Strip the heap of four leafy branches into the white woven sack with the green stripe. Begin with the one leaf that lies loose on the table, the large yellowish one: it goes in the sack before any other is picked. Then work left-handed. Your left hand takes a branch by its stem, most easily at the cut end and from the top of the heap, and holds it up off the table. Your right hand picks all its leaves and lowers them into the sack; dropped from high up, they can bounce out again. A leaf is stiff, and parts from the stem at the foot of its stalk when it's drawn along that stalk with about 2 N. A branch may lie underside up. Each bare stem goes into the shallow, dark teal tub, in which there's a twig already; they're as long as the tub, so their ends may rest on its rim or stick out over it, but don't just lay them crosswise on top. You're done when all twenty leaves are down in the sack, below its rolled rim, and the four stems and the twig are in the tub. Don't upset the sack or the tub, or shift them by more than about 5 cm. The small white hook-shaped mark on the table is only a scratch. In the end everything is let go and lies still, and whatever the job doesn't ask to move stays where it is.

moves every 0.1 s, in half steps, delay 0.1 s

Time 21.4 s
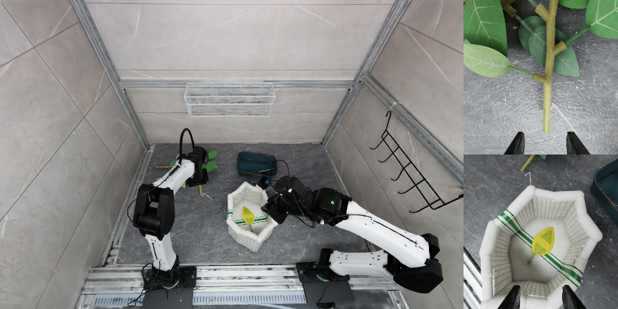C550 R531666329455580540566500575037 L459706378494597523597500523037

R493516507
R492516505
R492514505
R494508503
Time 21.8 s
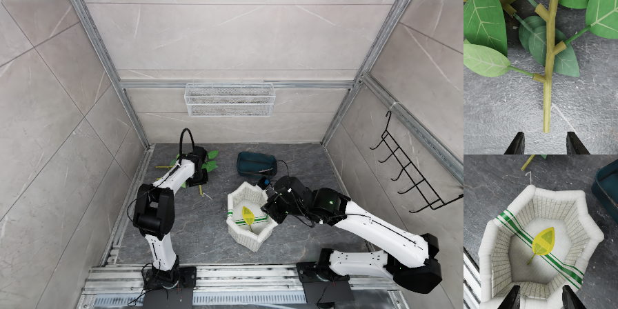C550 R531667329454580539566500575037 L459706378494597523597500523037

R494506503
R496504502
R498506502
R500504500
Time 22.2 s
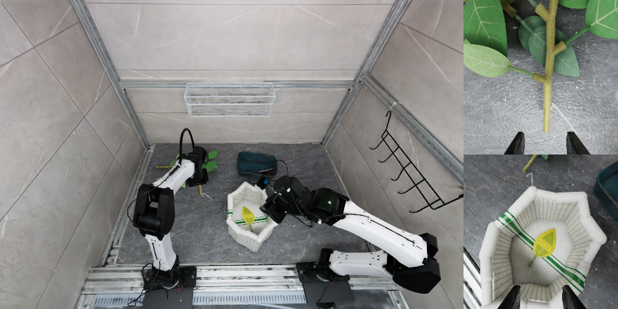C550 R530668330454580539566501575037 L459706378495597523597500523037

hold
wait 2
L502522504
L503546506498498500500
L502570504
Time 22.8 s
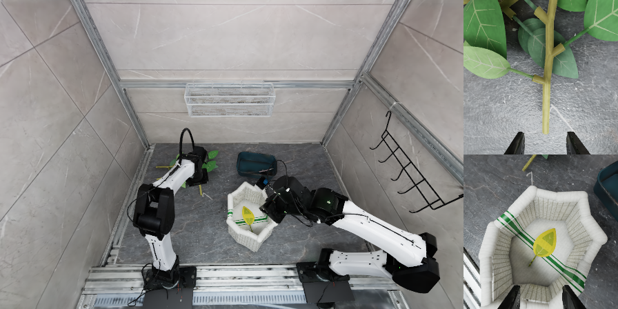C550 R530668330454580539566501575037 L459707379495597524597499523037

L502588500494500501500
L502584498
L502570502
L502552504
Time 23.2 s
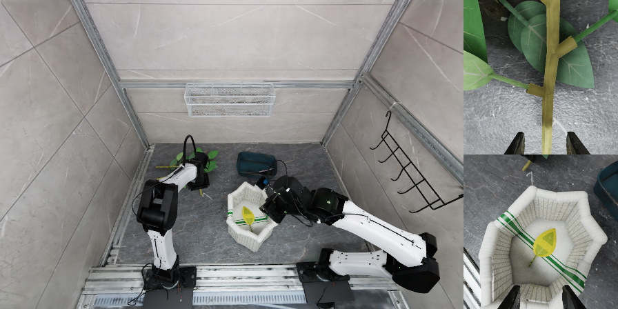C550 R530668330454580539566501575037 L459719379494598521597501523037

L502542504
L502530500
L500522498
L499518494
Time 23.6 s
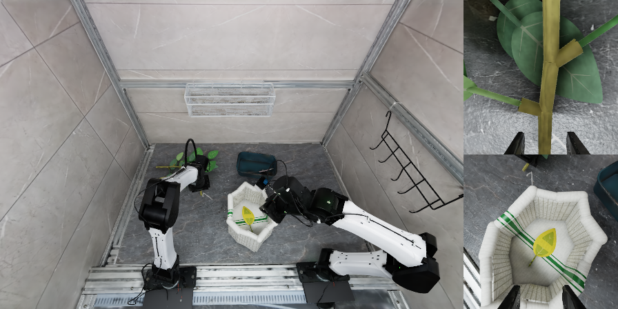C550 R530668330454580539566501575037 L459722380495597523597499523037

L499518492
L499518490
L499518488494500501500
L499516488494500501463
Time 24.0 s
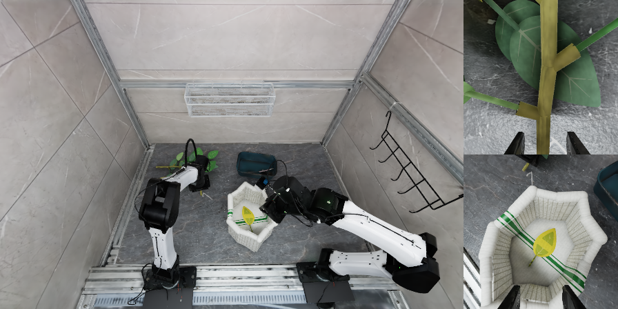C550 R530668330454580539566501575037 L459723380495597523597500523037

L499510492496500500463
L500504496498500500485
L500502498498498500492
L500502498498498500492
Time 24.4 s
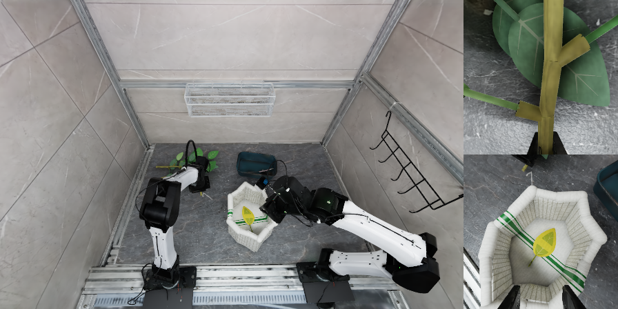C550 R530668330454580539566501575037 L459724380495597522597500523009

L500500498498500500492
L500480498
L500458498
L500414498
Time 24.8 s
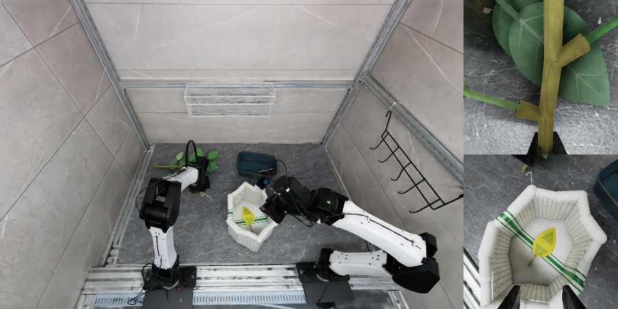C550 R530668330454580539566501575037 L459724379495598521597501523009

L500372502
L500384504
L498412500508500499492
L497450490
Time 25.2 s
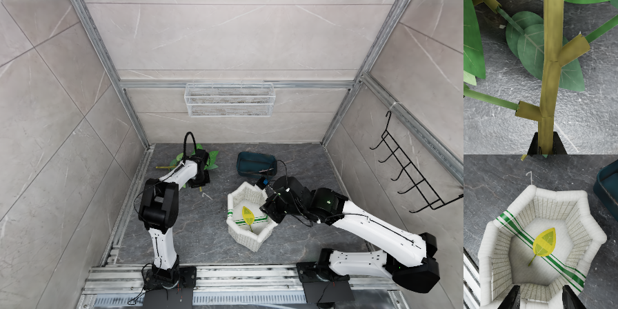C550 R530668330454580539566501575037 L460713380495598520597500523009

L497470490
L498472496
L498470500
L498470502506498499492
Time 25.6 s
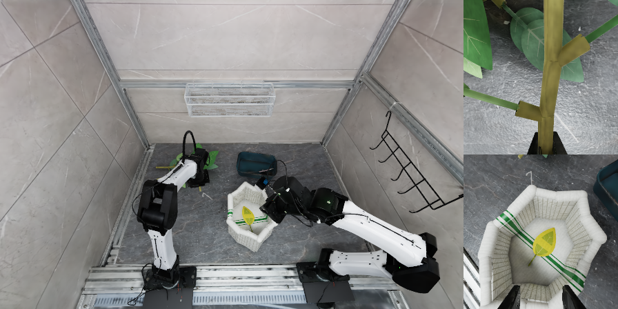C550 R530668330454580539566501575037 L460712379495598519597501523009

L498476504506498499492
L499484506
L499492508
L499494508
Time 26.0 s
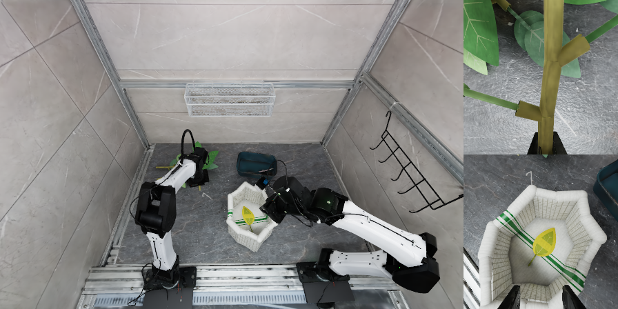C550 R530668330454580539566501575037 L459709378495598521597500523009

L499496506
L498500504
hold
hold
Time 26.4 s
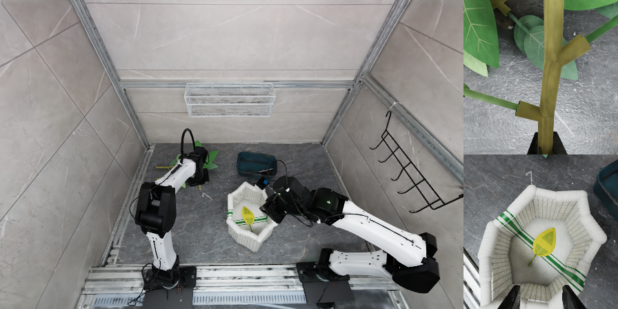C550 R530668330454580539566501575037 L460708379495598521597500523009

hold
L497488492508514495492
L498476482513526491492
L501468466519538486492
L504468459523546484492
L506478455525550484492
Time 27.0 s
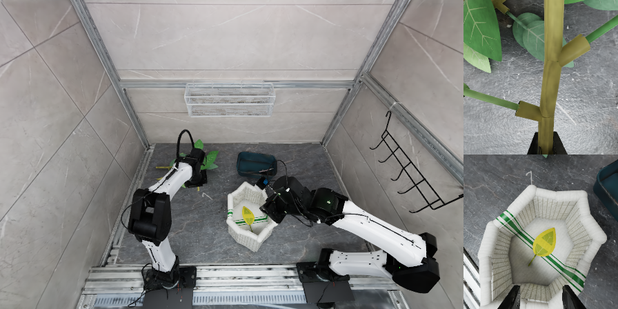C550 R530668330454580539566501575037 L459704375500596527599496514009

L512486455524552482492
L514490455524552482492
L518488456528554481492
L520488456530554481492
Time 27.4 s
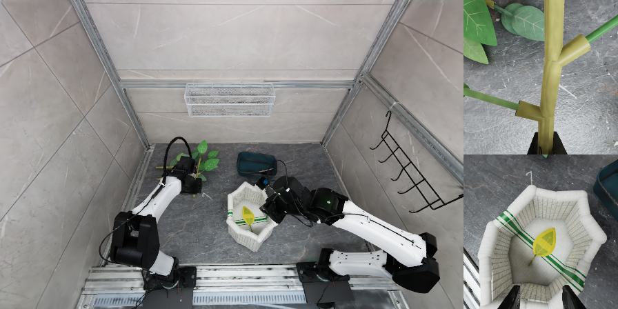C550 R530668330454580539566501575037 L458700365512593536599489493009

L522488454530556481492
L524488456532556481492
L526490456532556481492
L528494451535556483492
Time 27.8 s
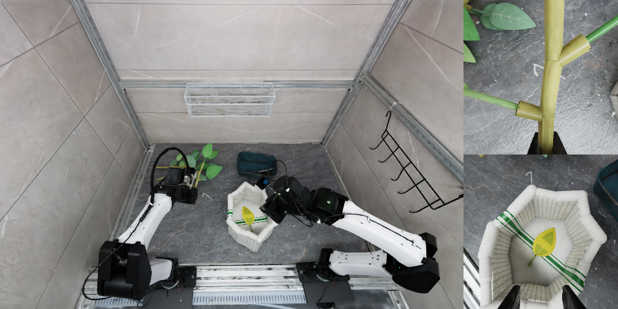C550 R530668330454580539566501575037 L457698355527586543595485471009

L532494451535556483492
L532494453535554483492
L533494459533550483492
L531496467529544483492
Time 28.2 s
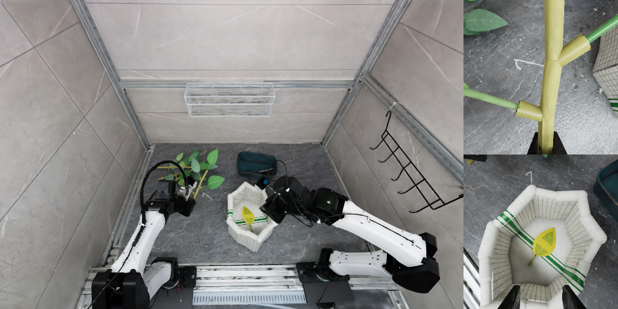C550 R530668330454580539566501575037 L458698346542578547585485449009

L528498479523534486492
L527498484521530486492
L525498486519528488492
L523500484519526488492
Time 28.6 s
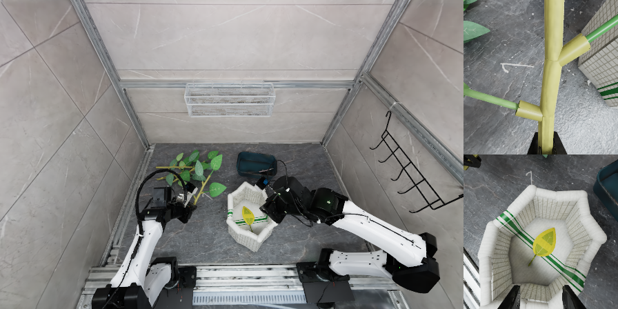C550 R530668330454580539566501575037 L460698342549573548579487440009

L523498484517526488492
L522500482517524486492
L522500482517524486492
L521502484513522487492
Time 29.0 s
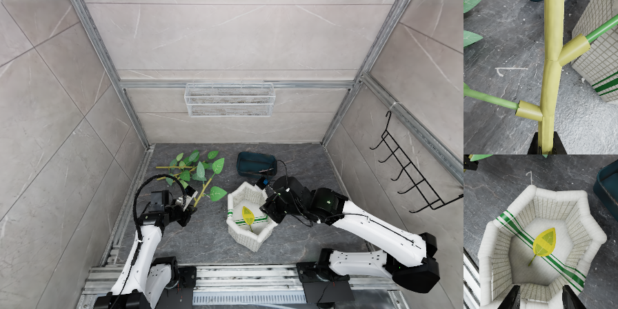C550 R530668330454580539566501575037 L460697340553569549575489434009

L519500490511518489492
L520500494507516489492
L518502494505514490492
L518504494505512490492
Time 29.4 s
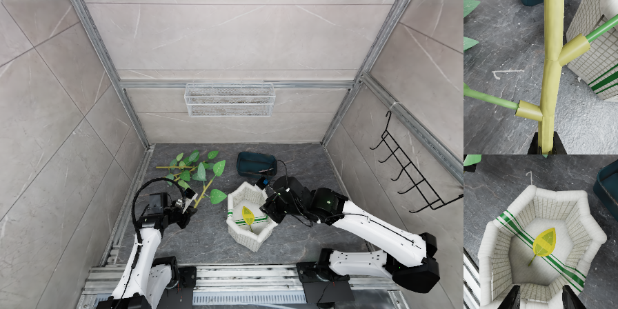C550 R530668330454580539566501575037 L461697339556567549572491431009

L516504495503512492492
L514502497503510492492
L510496501503506494492
L506496501504504496492
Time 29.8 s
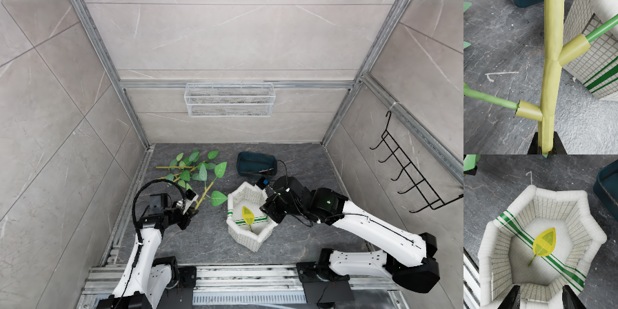C550 R530668330454580539566501575037 L462698338560565547569489428009

L504498502
hold
hold
hold
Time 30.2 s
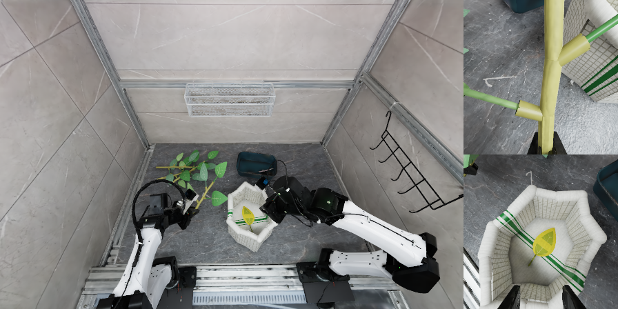C550 R530668330454580539566501575037 L463697338561563547568489427009

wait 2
R480496502495508510500
R460490504492516523500
R442486505489524535500
R430478508488526543500
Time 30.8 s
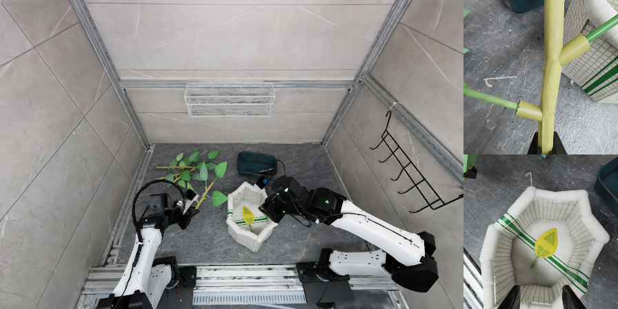C550 R527668330452579539569507572037 L463697338561563547568489427009

R427478510486530547500
R427482512484530548500
R425482511482530548500
R425478513482530548500
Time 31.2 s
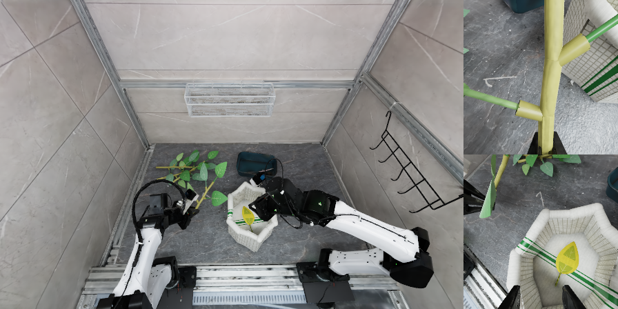C550 R517666331443571541575525561037 L463697338561563547568489427008

R425474515482530550500
R427474514484530550500
R433476516484530548500
R437476516486528545500
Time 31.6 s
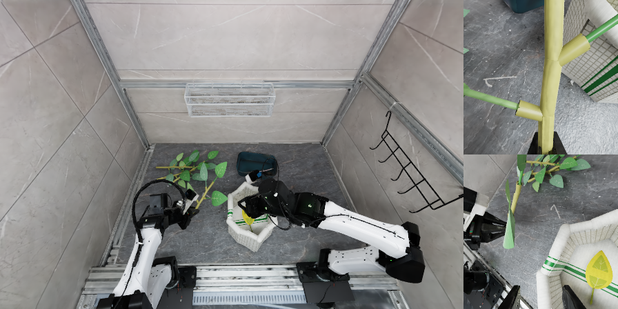C550 R509664332436564543576543549037 L463697338561563547568489427008

R447480517488524541500
R453484516489522535500
R463490513493518529500
R469492513494516527500
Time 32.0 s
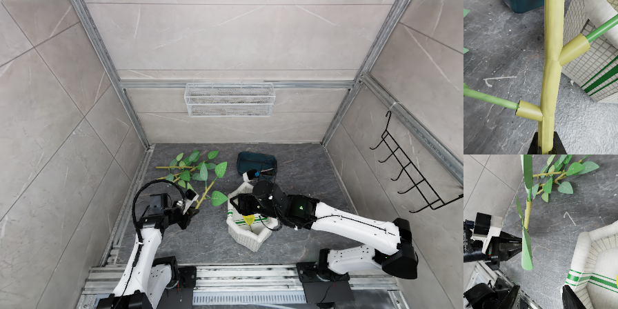C550 R501663334431556546572558537037 L463697338561564547568489427008

R469502513498510520500
R463508515499508514500
R451516518501504510500
R448520521501502508500
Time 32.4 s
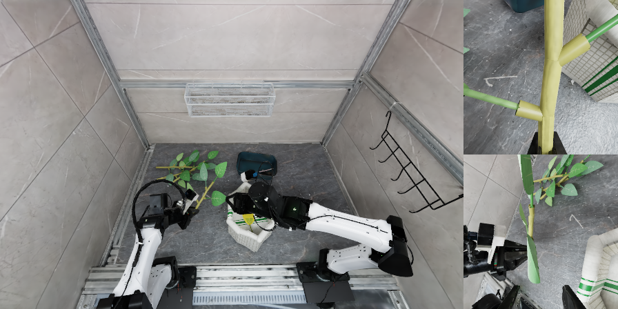C550 R498665335431554548571562533037 L463697338561564547568490427008

R446516521503502510500
R446506521505502512500
R451494518505502514500
R455488516505502514500
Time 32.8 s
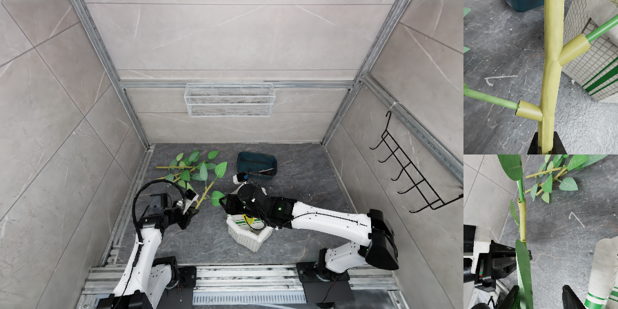C550 R491674338432556547573561531037 L463698338560564548568490428008

R463482515505502514500
R467478513505502514500
R475474510505502514462
R481470508505502512462
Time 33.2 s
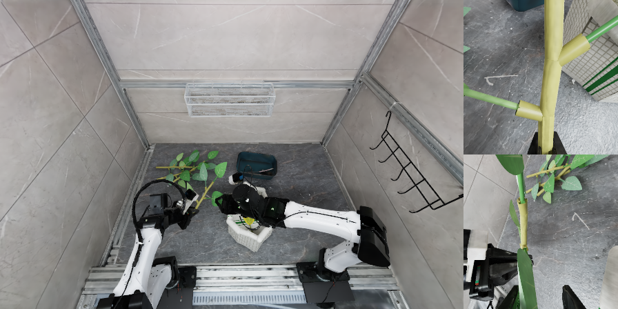C550 R487675339430555547571563532017 L463698338560564548568490428009

R489476507505502510483
R497490512502504504489 L504496500
R497490512502504504489 L502496500
R497490512502504504489 L502496500
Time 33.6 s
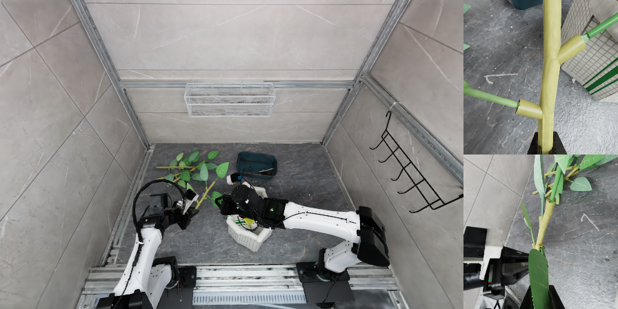C550 R485673338429553547569564533011 L462698338560565547569489428009

R508472505506506501490 L502496500
R520458498508510501490 L504496500
R528448494510512499490 L504496500
R535438491510514499490 L502496500
R535434491510514499490
R531440489508512501490
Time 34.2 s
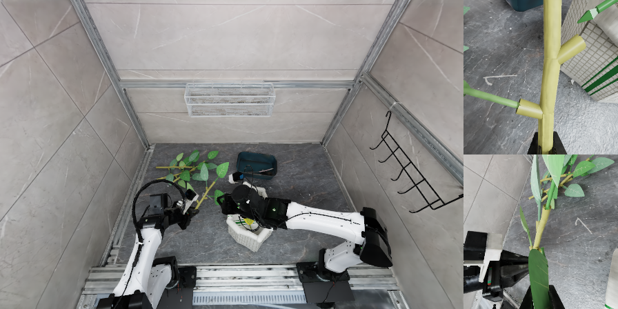C550 R489668339433552553573561531011 L463698338561564547568489428008

R521460484506506499490
R517478486
R511484489
R509482489
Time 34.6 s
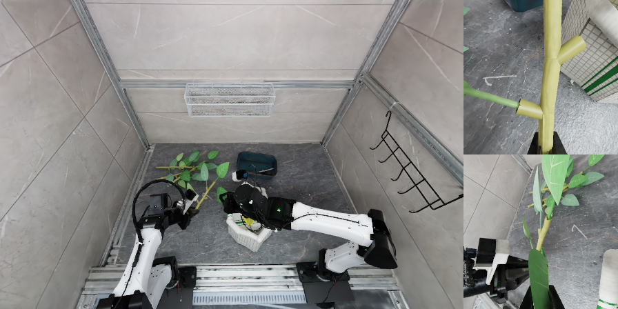C550 R490665338436552556574560530011 L463698338561564547568489428008

R507480487
R505480488
R503480490
R501484494
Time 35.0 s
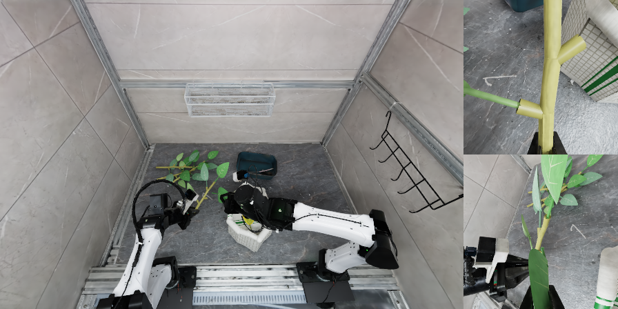C550 R491664337436552556574560530011 L463698338561564547568489428008

R502492498
hold
hold
hold
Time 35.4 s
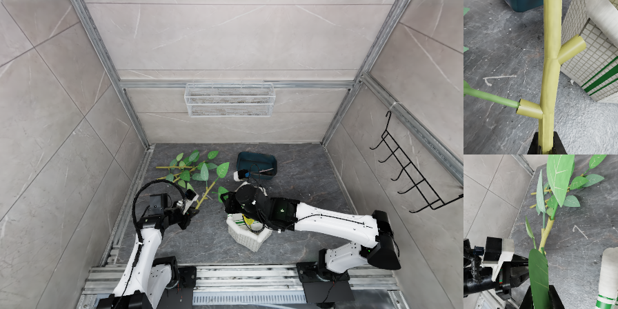C550 R491663337435551556574560531011 L463698338561564547568489427008

hold
R522504498501494492490 L484500503509506509492
R544506498505490484490 L468500507518512519492
R564508498504484478490 L455500508527518528492
R572518498506482471490 L451496508533524531492
R576538499503478466490 L452492506537528535492
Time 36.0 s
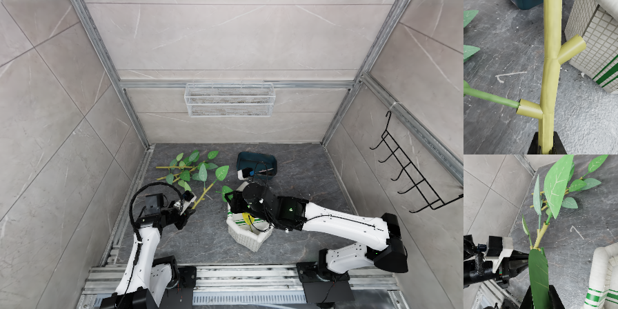C550 R498658336434551555574557535011 L456698339556565551565504424008

R572552494502476460490 L454490504537532535492
R570562492502472456490 L456490504537534535492
R567566490500470454490 L458490504535534535492
R561578491500466452490 L464492503533534533492
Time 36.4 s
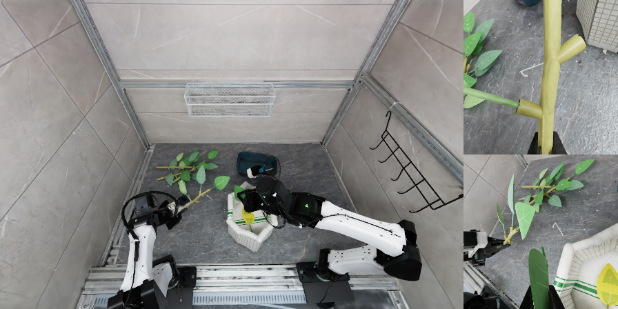C550 R509660337438559552579544544011 L447698341549566557553529420008

R553588489498464450490 L472492502531532533492
R539600489498462450490 L480492504527528530492
R529604487496462452490 L484494503523524528492
R517606490494464454490 L489494507518520524492
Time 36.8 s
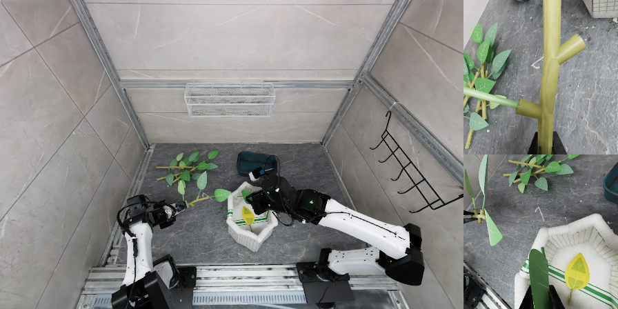C550 R516669336444570545579527555011 L443698341546566560535548420008

R507610493494466456490 L491496509514514523492
R502612496492468459490 L493496509509508515492
R502612496492470461490 L493496507505504510492
R502608496491472463490 L492496505503500506492
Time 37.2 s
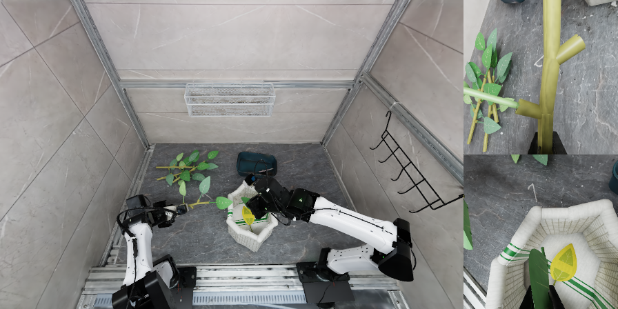C550 R516680336452580537574514566011 L442697342544566561526555421008

R504606496491472465490 L492498505
R504606496491472465490 L494498505
R505604493491472465490 L494498505
R505592493491476471490 L494498505
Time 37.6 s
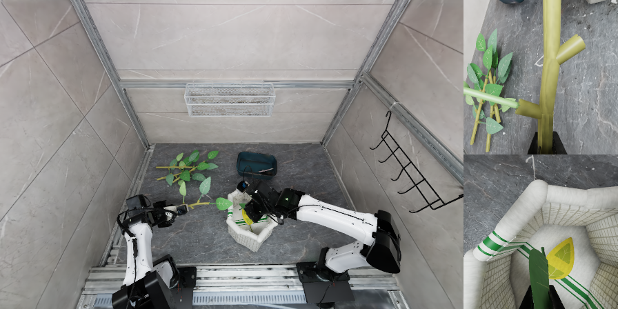C550 R515692336461587531567504574011 L442697342544566561525556421009

R507580493492480475490 L496498502
R509560493492486483490
R507546493493490489490
R509536493493492491527
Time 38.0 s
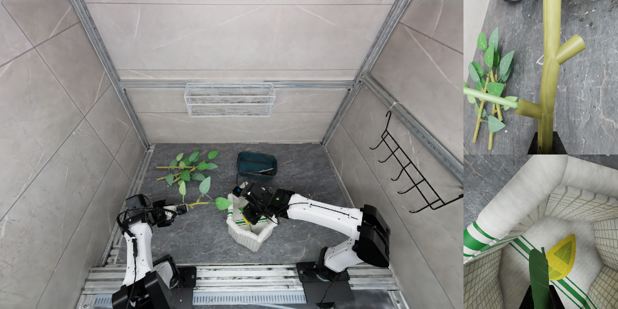C550 R515697336466590528563500578011 L441697342543566561525557421009

R509534493491494493527
R506512495488500505521
R502490500488504519500
R498468496485508531500
